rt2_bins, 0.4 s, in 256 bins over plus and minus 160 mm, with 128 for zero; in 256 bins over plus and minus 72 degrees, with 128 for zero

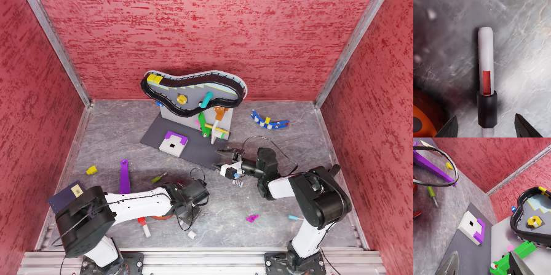R 333 -46 154, 36 93 -10, 62 -15 77, 51. L 173 61 34, 19 -13 -97, -59 -81 0, 58. Camera -132 21 962, 57 -3 -82, -1 -100 3

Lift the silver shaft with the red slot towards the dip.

0 128 128 128 128 128 128 112 130 127 120 128 128 128 91
